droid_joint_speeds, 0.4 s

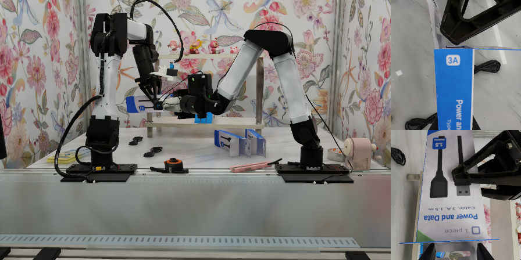R joints 70 108 48 57 40 -87, 266 110 181, 86 50 -4, 4 2 100, 40. L joints -13 103 98 -89 17 96, 297 187 186, -11 -27 -96, -95 32 2, 21. Camera -1071 -17 333, 98 4 -19, 4 -100 -1

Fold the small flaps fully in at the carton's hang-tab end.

[0.29, -0.06, -0.03, -0.08, 0.47, 0.95, 0.90, 0.01, 0.01, 0.01, -0.01, 0.01, 0.02, 0.79]
